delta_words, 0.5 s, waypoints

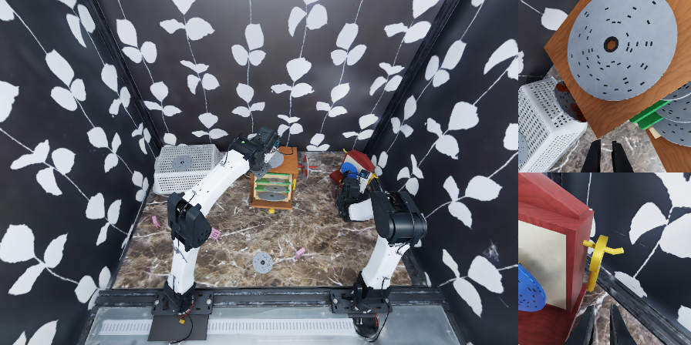R 483 754 546, 76 24 61, 65 -21 -73, 17. L -5 616 544, 2 83 56, 70 39 -60, 12. Camera 856, 1 77 64, 100 -1 0

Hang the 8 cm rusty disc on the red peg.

R right 0 tipaway 0 close 1 L left 67 up 3 away 38 tipnear 5 ccw 35 tipright 23 close 1
